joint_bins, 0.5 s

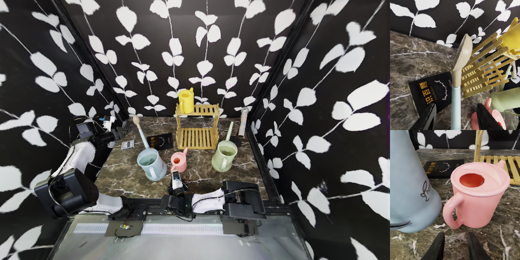R joints 88 100 44 11 59 46, 166 50 96, 88 31 -36, 30 -95 -9, 31. L joints 28 88 69 -27 60 0, 395 350 244, 72 -61 -35, -31 -72 62, 50. Camera -55 -58 799, 64 -1 -77, 0 -100 1

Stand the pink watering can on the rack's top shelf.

132 139 136 122 128 128 85 128 127 128 128 128 127 139
